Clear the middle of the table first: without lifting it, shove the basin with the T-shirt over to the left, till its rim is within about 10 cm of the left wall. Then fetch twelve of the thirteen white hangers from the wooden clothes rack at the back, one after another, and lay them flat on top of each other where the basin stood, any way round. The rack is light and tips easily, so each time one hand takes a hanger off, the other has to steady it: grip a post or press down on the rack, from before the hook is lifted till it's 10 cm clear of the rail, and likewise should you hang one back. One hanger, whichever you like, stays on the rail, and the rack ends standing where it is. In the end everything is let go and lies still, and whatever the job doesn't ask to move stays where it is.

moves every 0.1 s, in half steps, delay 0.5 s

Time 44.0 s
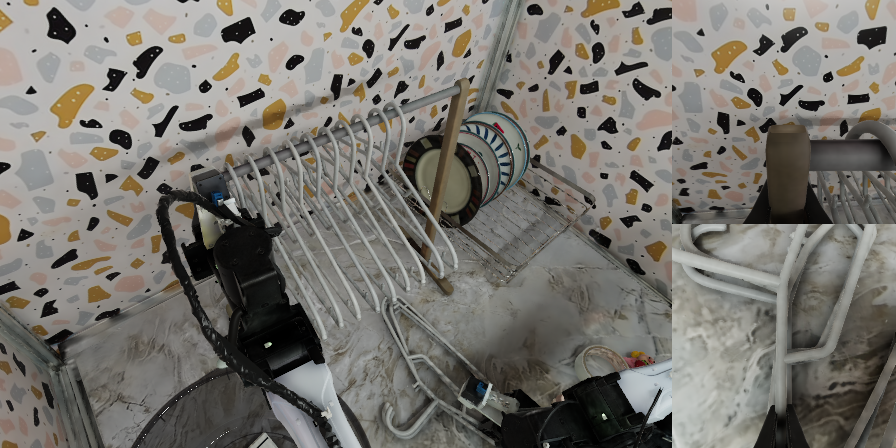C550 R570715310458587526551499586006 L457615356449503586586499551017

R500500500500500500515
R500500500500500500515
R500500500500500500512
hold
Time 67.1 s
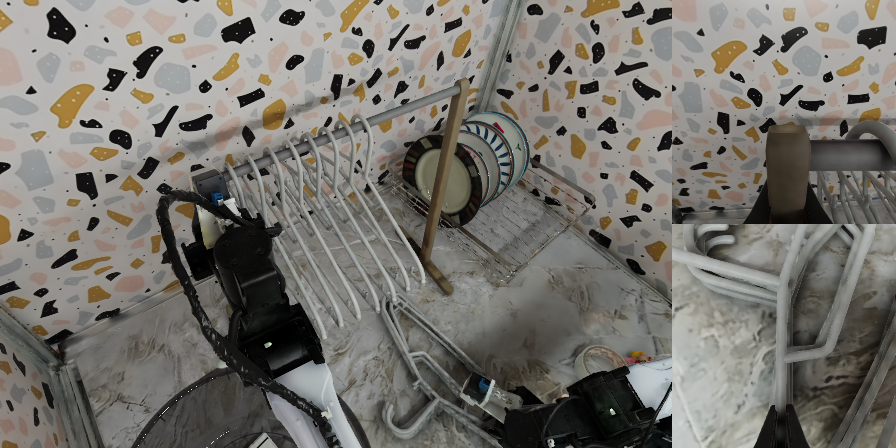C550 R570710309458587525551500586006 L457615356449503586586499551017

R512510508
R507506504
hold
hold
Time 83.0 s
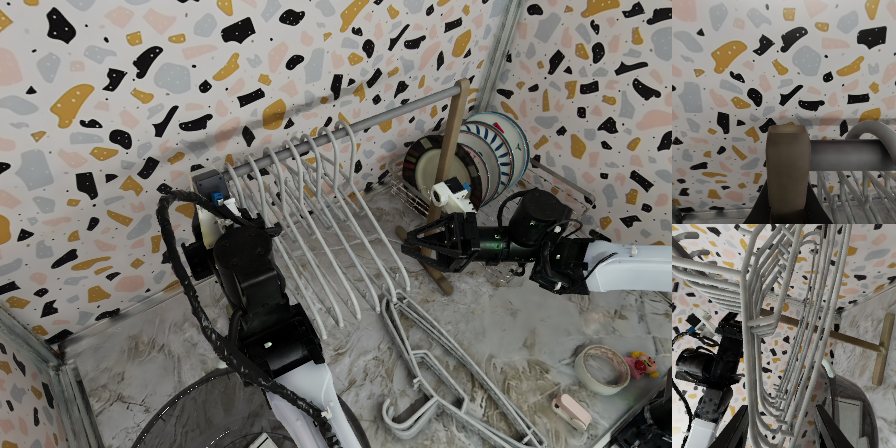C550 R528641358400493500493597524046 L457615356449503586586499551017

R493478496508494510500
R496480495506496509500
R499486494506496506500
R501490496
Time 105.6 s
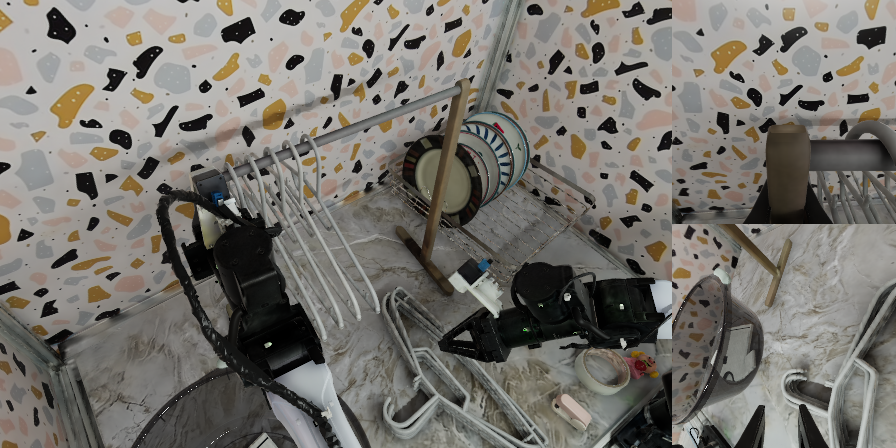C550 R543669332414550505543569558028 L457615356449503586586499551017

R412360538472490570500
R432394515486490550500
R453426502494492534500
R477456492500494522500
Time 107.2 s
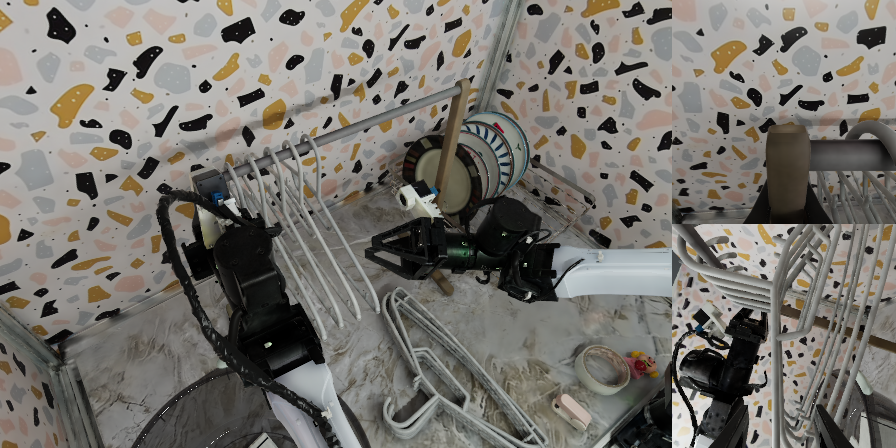C550 R514636350401487497486596525046 L457615356449503586586499551017

R502504501
R502504501
R500504500
R502504501
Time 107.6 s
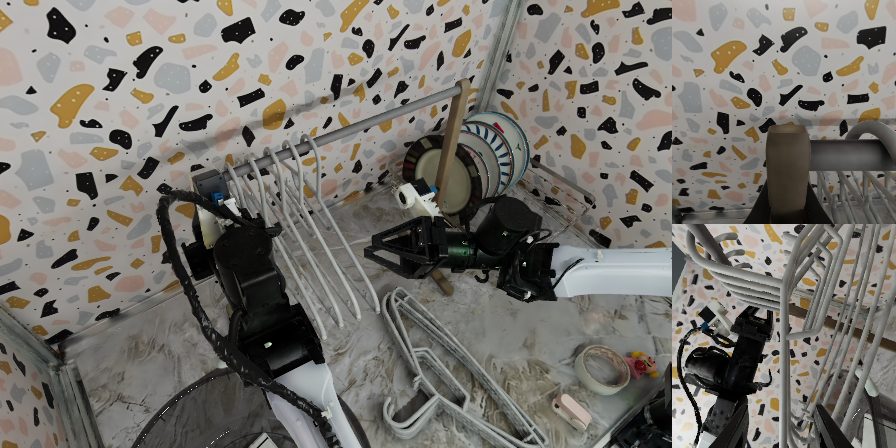C550 R514635349401485496485595526046 L457615356449503586586499551017

R502504501
R502504501
R500504500
R491502499
R482500498
R467496495
R454492493
R455496496497502498500
R458500501495504497500
R469506506496504495485
R477508509496506495485
R487508508497506498472
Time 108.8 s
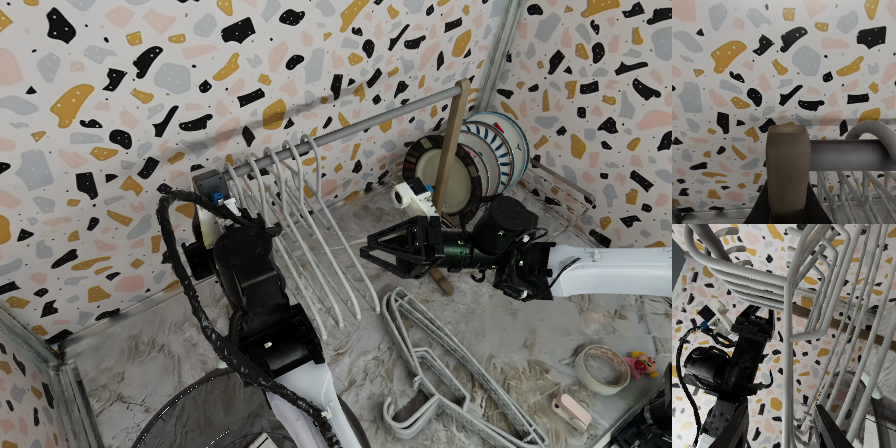C550 R510633348401485494484595526046 L457615356449503586586499551017

R493508507497504498480
R494506506498504499489
R494506506
R494506506
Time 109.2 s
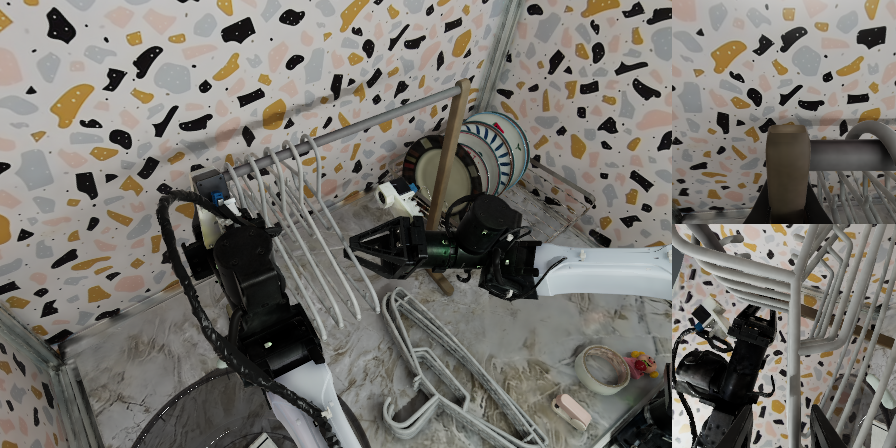C550 R505632347401485493484595526032 L457615356449503586586499551017

R494504506
R497502505498502499487
R499498502500502500487
R500496500500500500494
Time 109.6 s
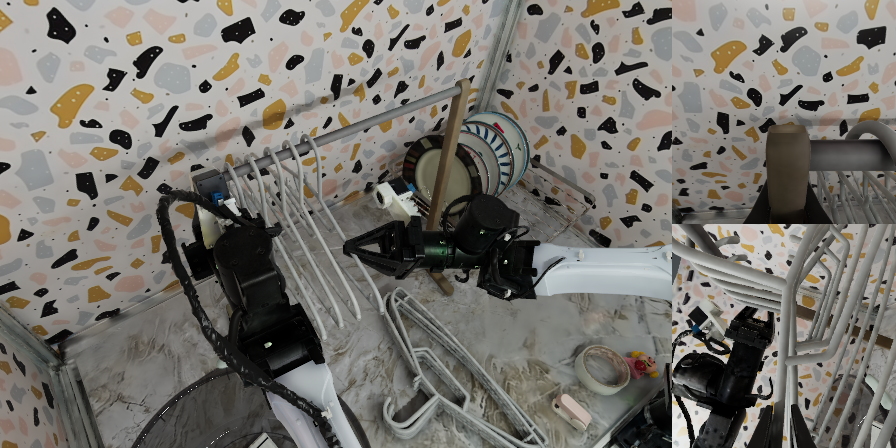C550 R505633347401486494485595526012 L457615356449503586586499551017

R500496500500500500494
R502498501500500500494
hold
hold
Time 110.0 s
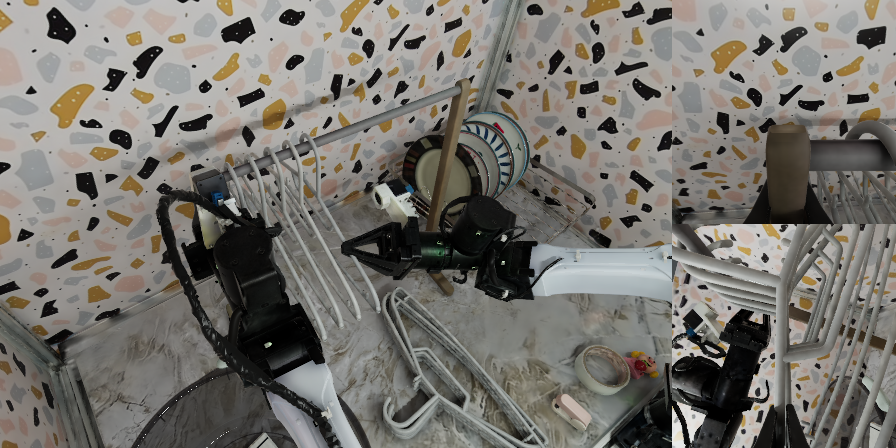C550 R504634348401487495486596525006 L457615356449503586586499551017

hold
hold
R502482501
R502468501
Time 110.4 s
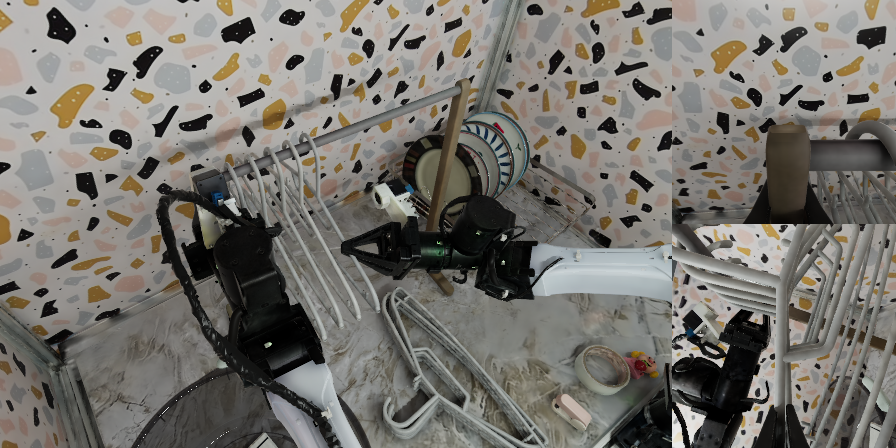C550 R504634348401487496486596525006 L457615356449503586586499551017

R503442499
R505420496
R510418492
R516424487
R524446478
R532454471
R541456460
R548462457501500506494
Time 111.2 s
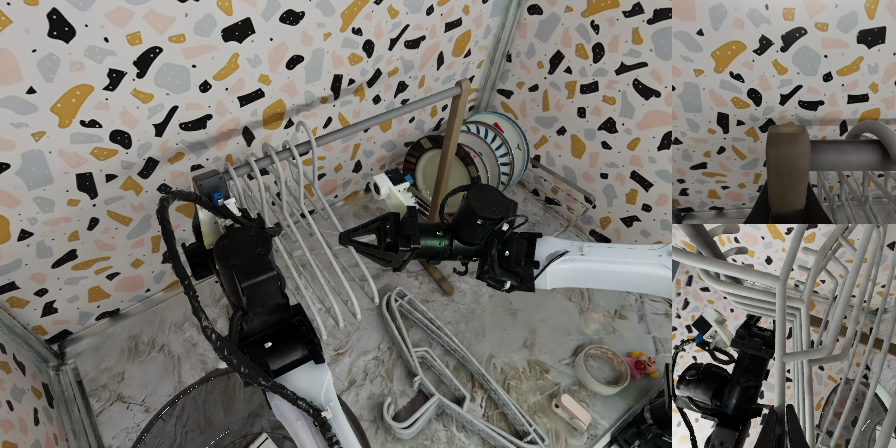C550 R503626348401487496486596525006 L457615356449503586586499551017

R554474452
R557478447
R568480435503500507494
R577476424503500509494
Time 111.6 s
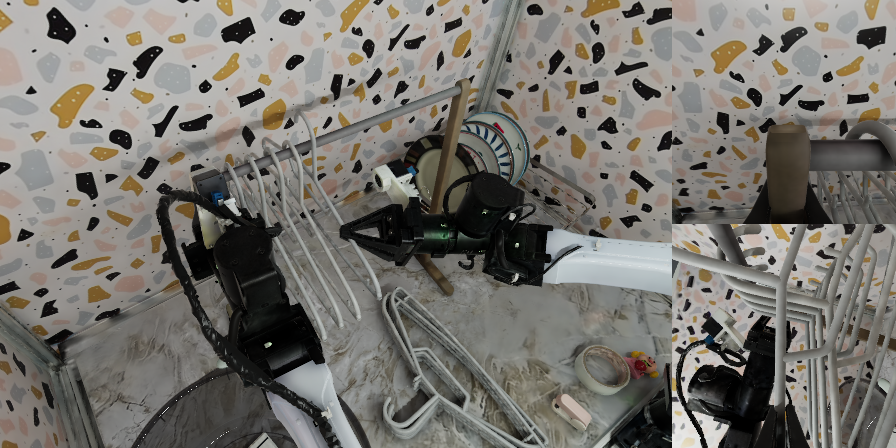C550 R504622345401489496488596524006 L457615356449503586586499551017

R601486416514500497494
R619494416523502487494
R632512425535502468494
R634534433542502451494
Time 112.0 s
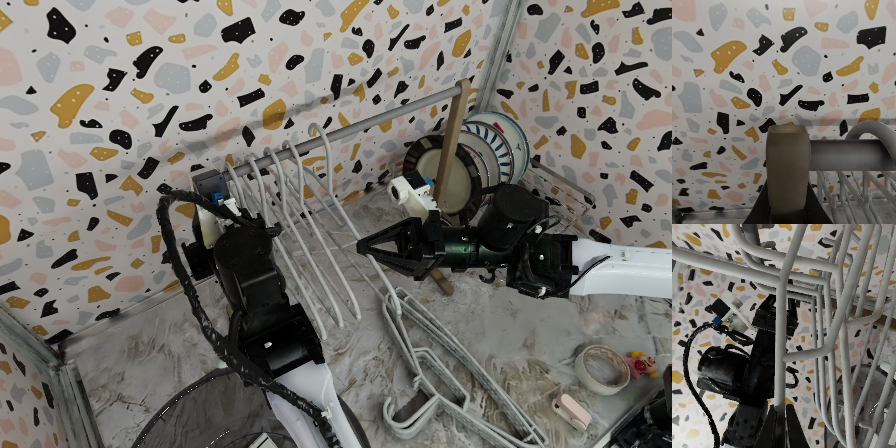C550 R511624337400492495491597523006 L457615356449503586586499551017

R624568443548504436494
R619604452549504422494
R609632462551504416494
R609636474552504415494
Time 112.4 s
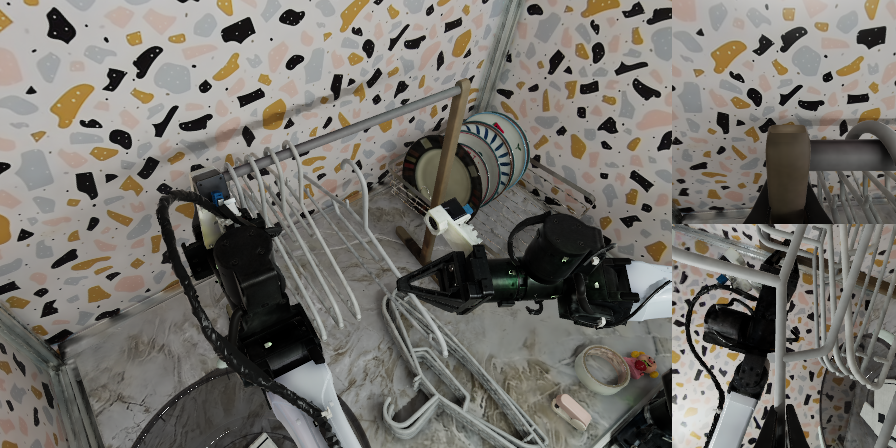C550 R527623323400498493496595530006 L457615356449503586586499551017

R605650486554504418494
R603658497555504421494
R597670507555504424494
R592682513555504424494
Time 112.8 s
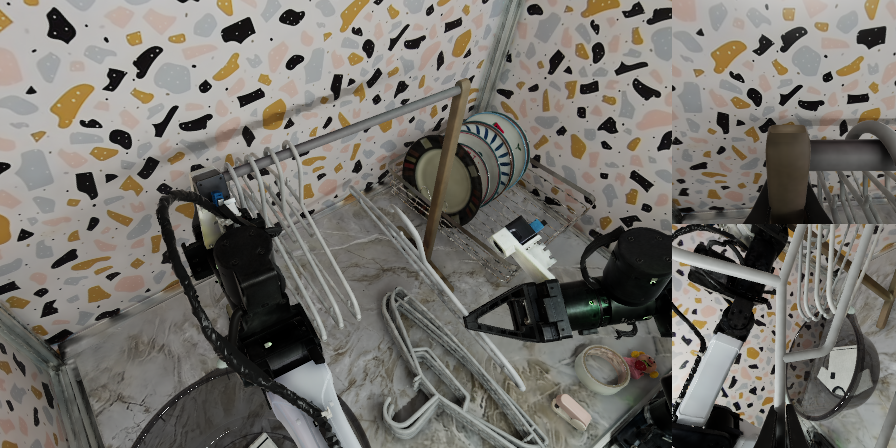C550 R545631312404528495522584550006 L457615356449503586586499551017

R574692518554496426494
R559696520554490430494
R541686522550482440494
R530668520545476451494
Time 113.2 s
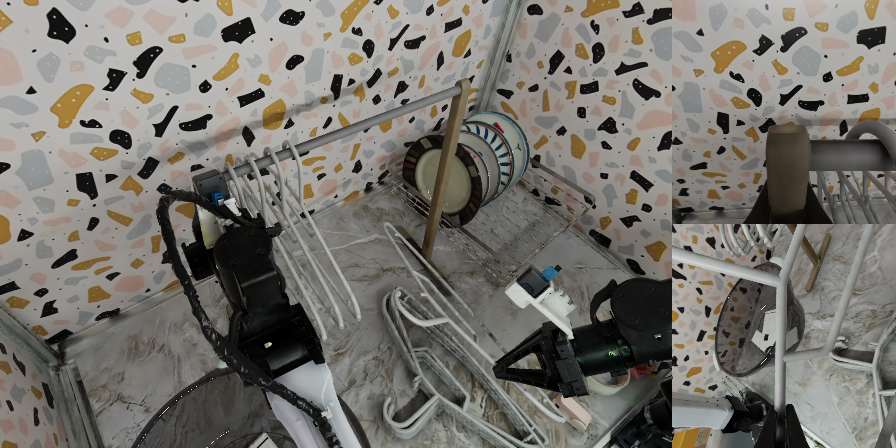C550 R559652307422562505548556568006 L457615356449503586586499551017

R516628516532480471494
R504598512521486487494
R497564508511492498494
R494546506508496503494
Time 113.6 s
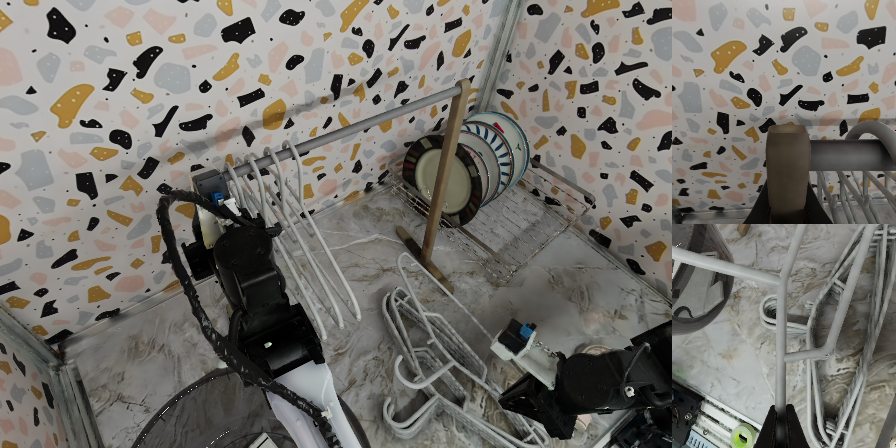C550 R568682308449584519557517580006 L457615356449503586586499551017

R497532505505498503494
R500526507
R504518508
R507514507
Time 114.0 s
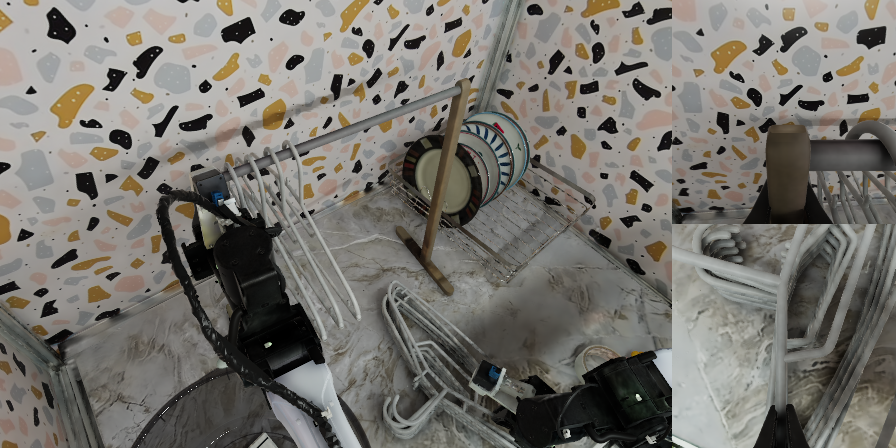C550 R571701309460588525551499586006 L457615356449503586586499551017

R509512508
R512512508505502496494
R513512509505502496494
R513512509505502496494
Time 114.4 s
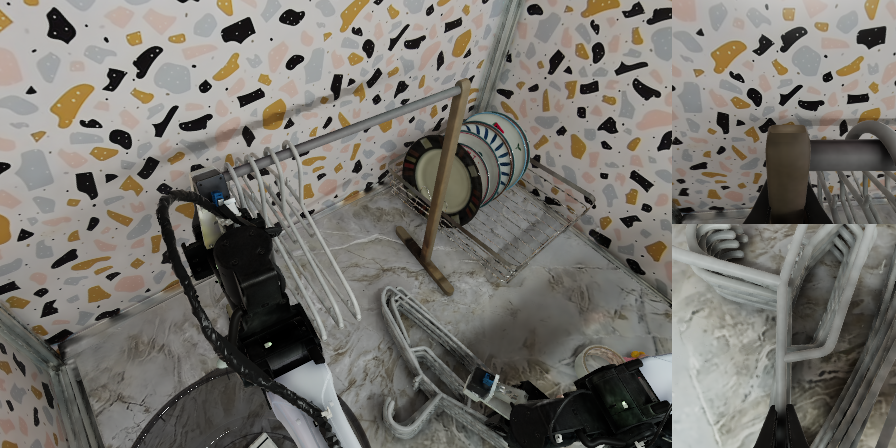C550 R569704309458587524550500587006 L457615356449503586586499551017

R512510508
R508506506
R503502502
hold
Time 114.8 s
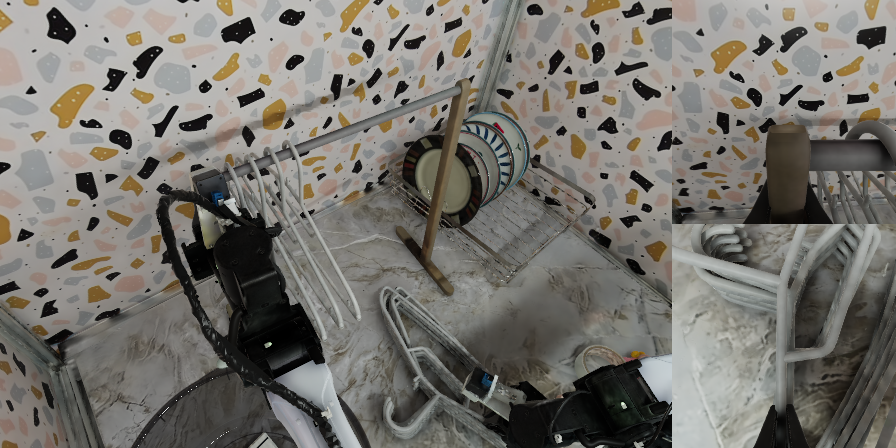C550 R569704309457587525550500587006 L457615356449503586586499551017

hold
hold
R501500498500500500515
R501500498500500500515
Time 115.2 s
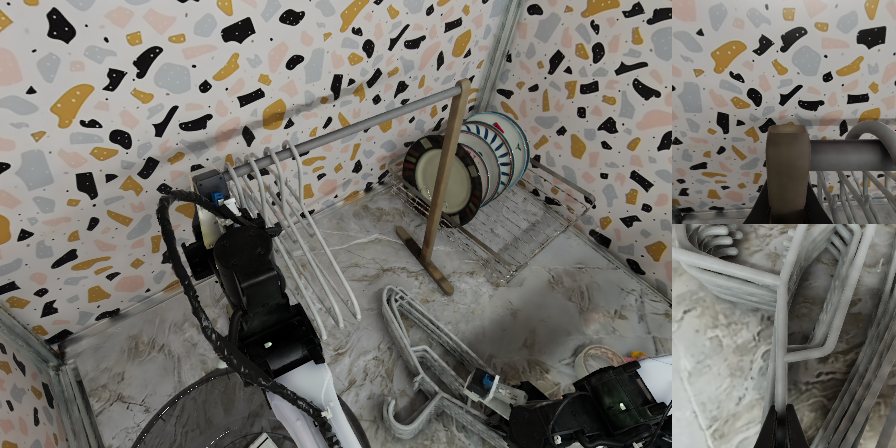C550 R570706310458587526550498587006 L457615356449503586586499551017

R503500499500500500512
R502502501
hold
hold
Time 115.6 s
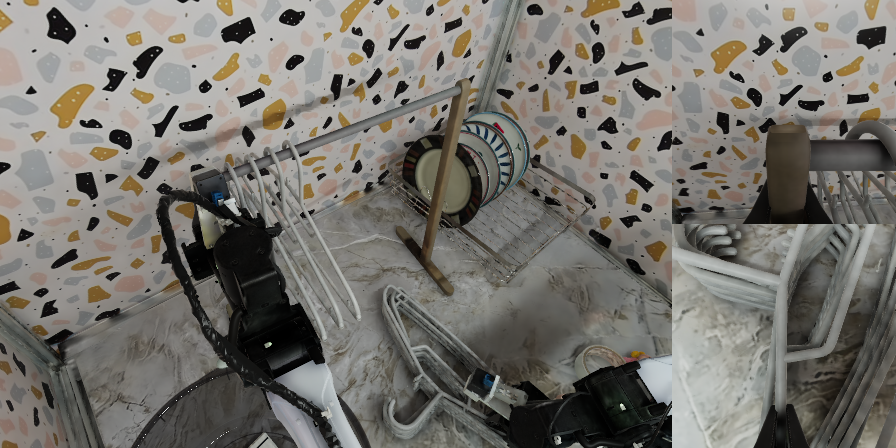C550 R570705310458587527550497587008 L457615356449503586586499551017

R498484499
R498468499
R483432508491502511500
R463396516483504522500
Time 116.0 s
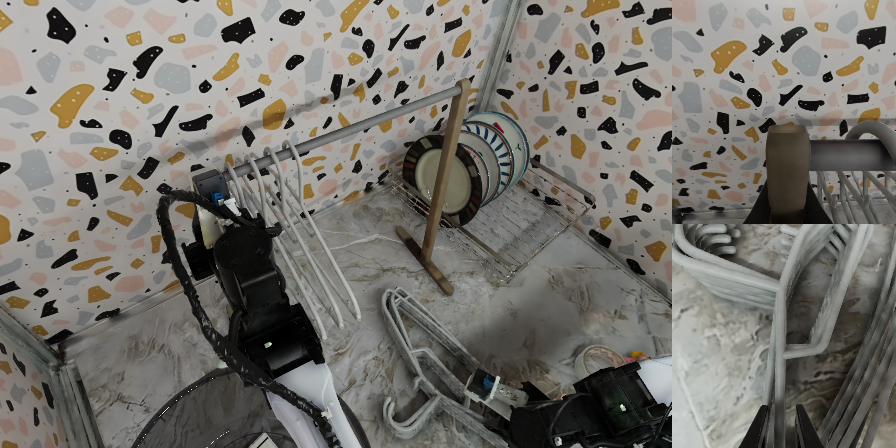C550 R571706310459587527550497587019 L457615356449503586586499551017

R433378528470504542500
R418380537461504551500
R409392536455500557500
R396390529453496563500
R389378527451494570500
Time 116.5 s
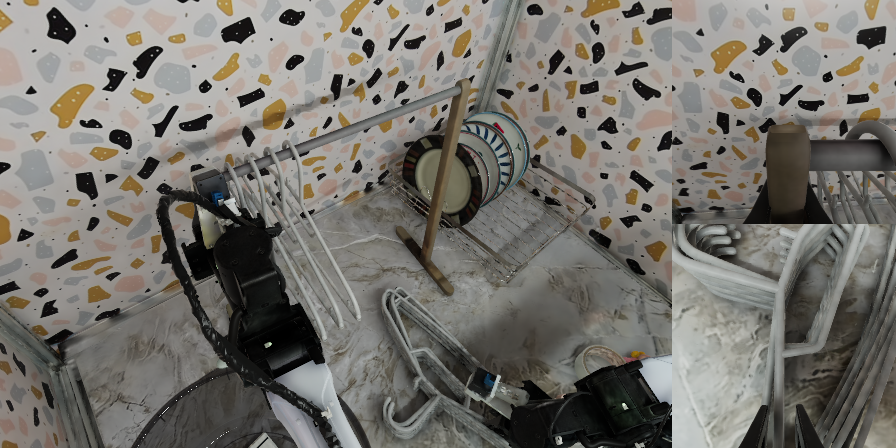C550 R569701311457586526551500586019 L457615356449503586586499551017

R384364526451494578500
R385356529450494579506
R385354532450494579506
R389354537451494578509
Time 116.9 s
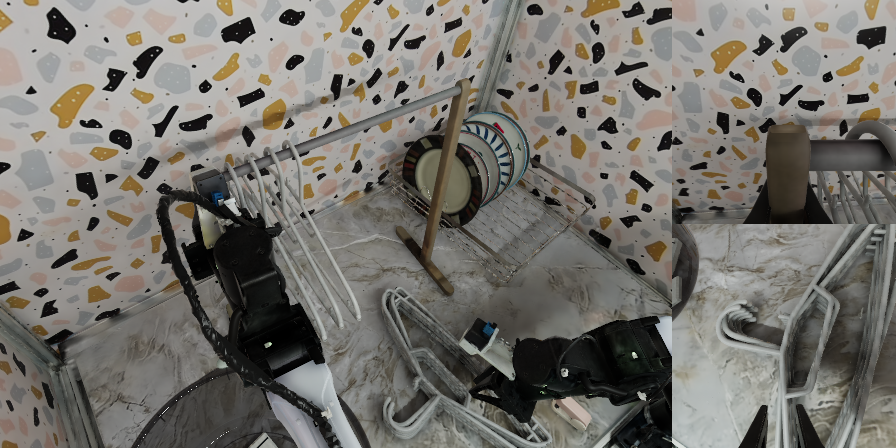C550 R559688320440578515555527579019 L457615356449503586586499551017

R394352540452496579506
R402346546451496580510
R407340549452496583507
R414334553453498584510
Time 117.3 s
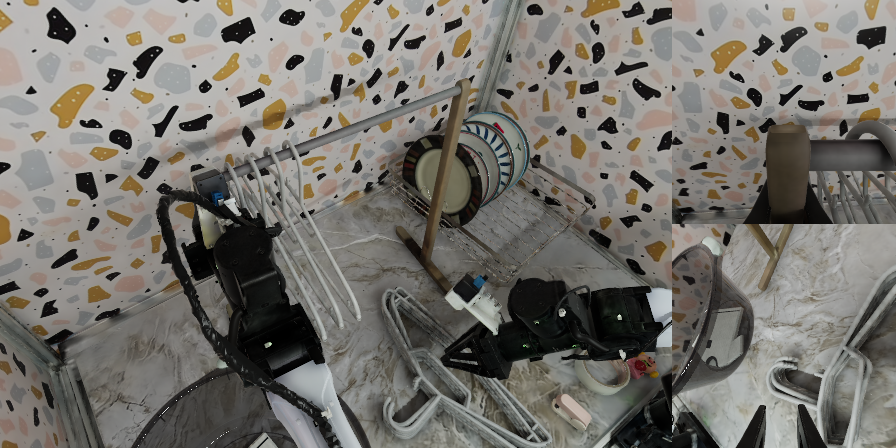C550 R544674328418557503544559568025 L457615356449503586586499551017

R417330556455498583507
R419346542464496572507
R420362531473496562500
R442396512484494542500
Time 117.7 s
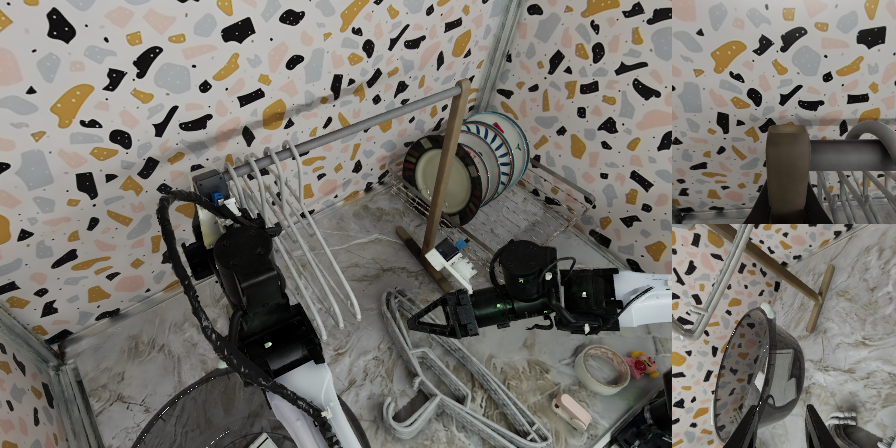C550 R528661336404529498524584548037 L457615356449503586586499551017

R460426502493494529500
R482448498498496518500
R491462496501496513500
R494470494501496510500
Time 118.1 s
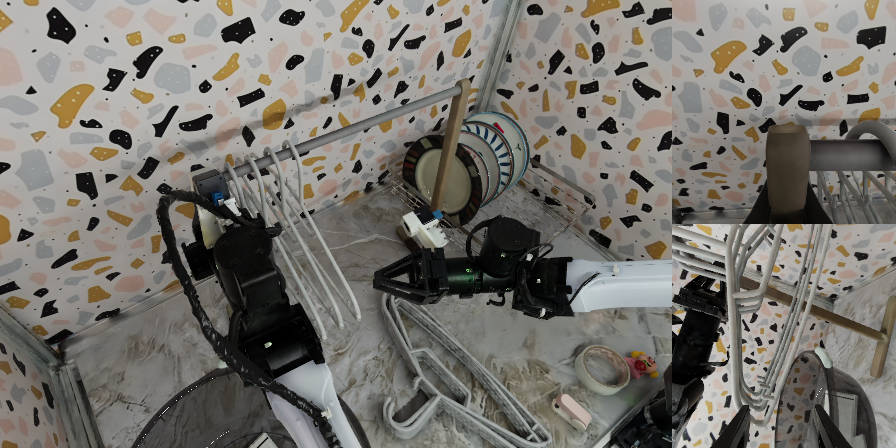C550 R513645344400498498498596529046 L457615356449503586586499551017

R494474494501496510500
R494474494503496509500
R496474495503496509500
R497478493503496509500
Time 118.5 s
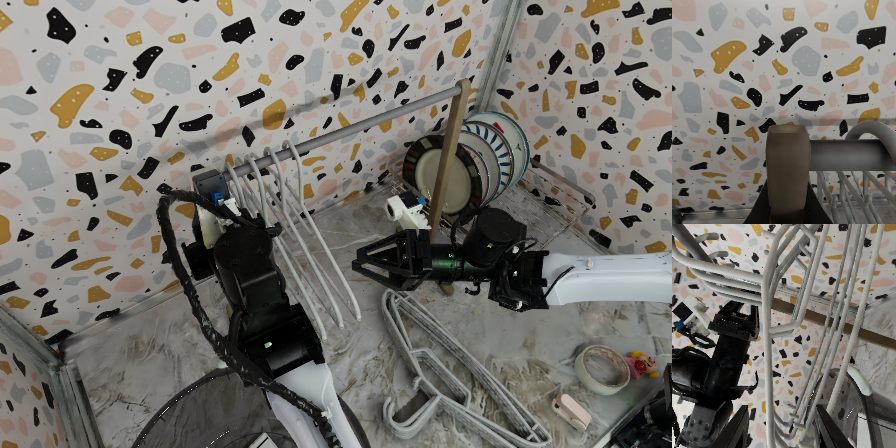C550 R509639346401490498490596526046 L457615356449503586586499551017

R499484494503496507500
R499492494
R498498496
hold
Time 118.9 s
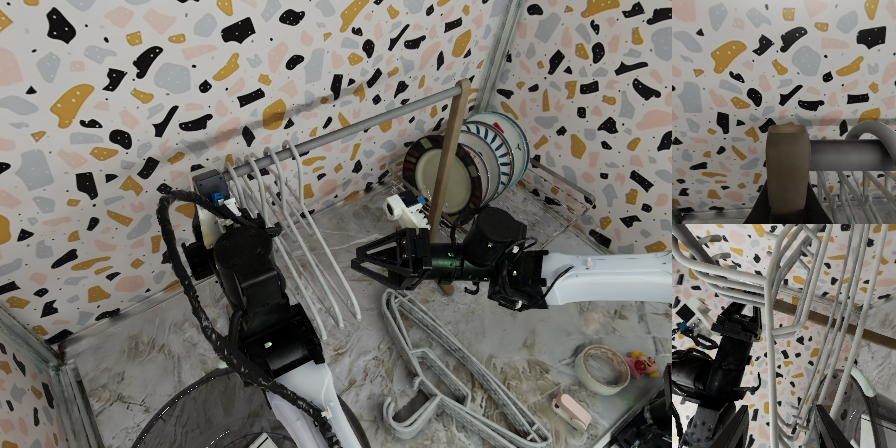C550 R508637346401488498488596525046 L457615356449503586586499551017

hold
hold
hold
hold
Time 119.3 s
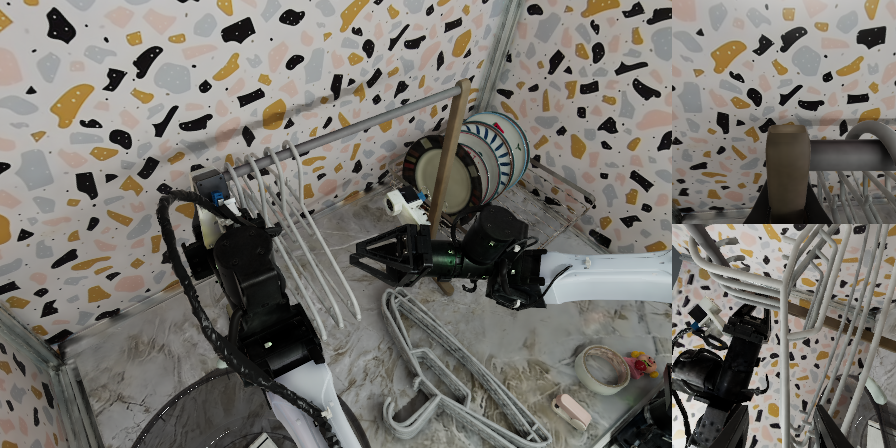C550 R508635346401485498485595526046 L457615356449503586586499551017

R490502501
R481500499
R467498499
R458500498501500498500
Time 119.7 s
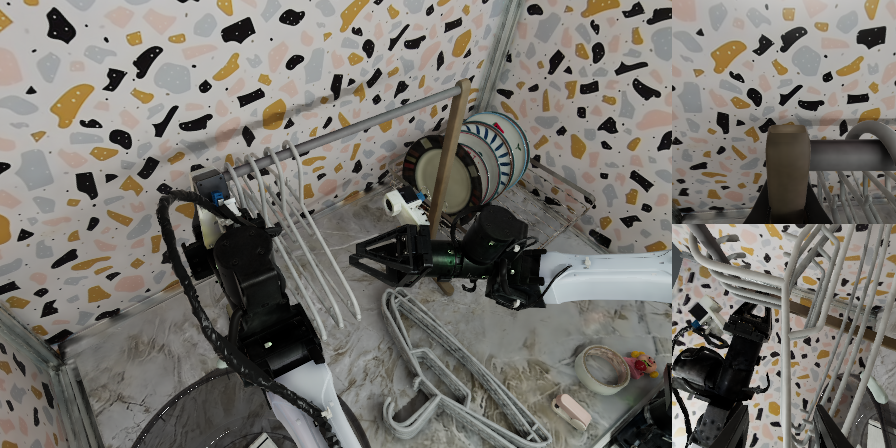C550 R508635345401485497485595526046 L457615356449503586586499551017

R458504501
R462510503
R475514505500502493485
R483512508500504493485
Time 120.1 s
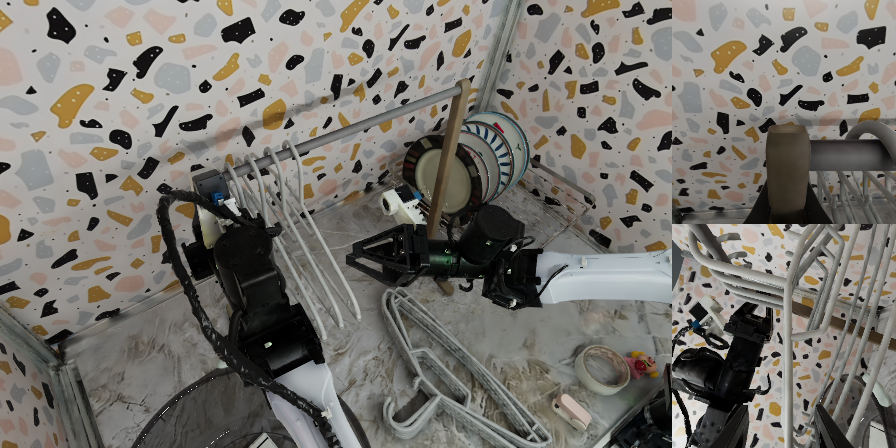C550 R505634345401484496483595527046 L457615356449503586586499551017

R491512506500504493472
R496512507499504494480
R496514507499504494490
R497514508501504496500
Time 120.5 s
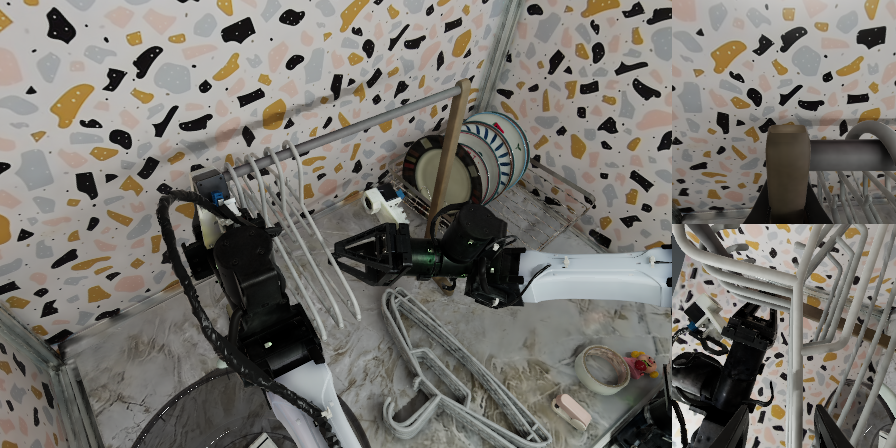C550 R499633344402482494481595527040 L457615356449503586586499551017

R497514508501504496500
R497512508501504496500
R498508506501504496487
R499506504501504498487
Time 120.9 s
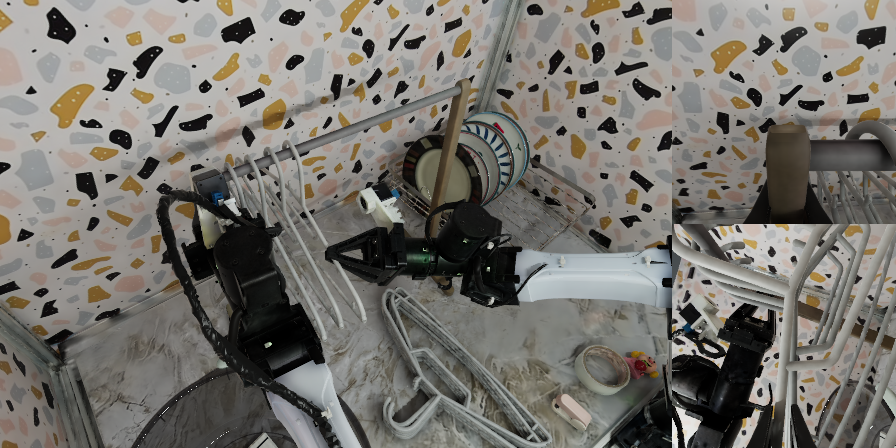C550 R498632344402483494482595527012 L457615356449503586586499551017

R501502503500502500494
R501500503500502500494
R500500500500500500494
hold
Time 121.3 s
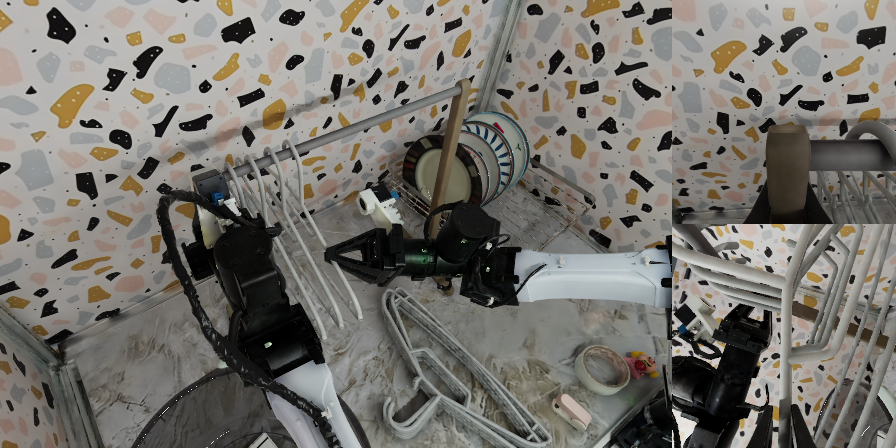C550 R498634344401485495484595526006 L457615356449503586586499551017

hold
hold
hold
R500484500
